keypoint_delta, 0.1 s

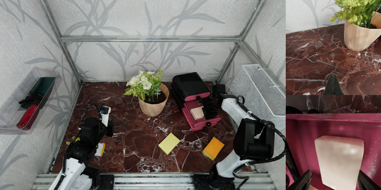R 375 768 512, -11 92 37, 23 39 -89, 76. L -168 675 394, 27 43 86, 95 -1 -30, 0. Camera 882, 0 77 64, 100 0 0

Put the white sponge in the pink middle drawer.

R501500499498496506500501499 L500500500
